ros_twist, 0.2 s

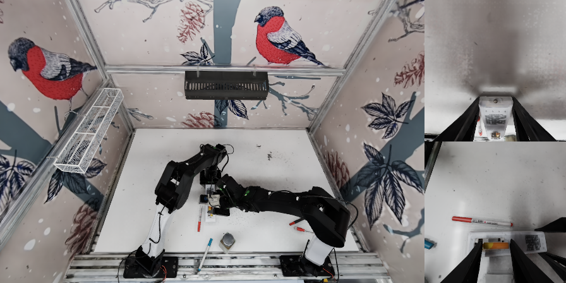R 219 76 58, 11 63 -77, 99 0 15, 42. L 341 76 15, -13 1 -99, 0 -100 -1, 49. Camera -99 85 884, 64 -2 -76, -1 -100 2

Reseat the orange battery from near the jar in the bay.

right_twist: {linear: {x: -0.001, y: 0.010, z: -0.026}, angular: {x: 0.00, y: 0.00, z: 0.00}}
right_gripper: {position: 0.035}
left_twist: {linear: {x: 0.000, y: 0.000, z: 0.000}, angular: {x: 0.00, y: 0.00, z: 0.00}}
left_gripper: {position: 0.006}
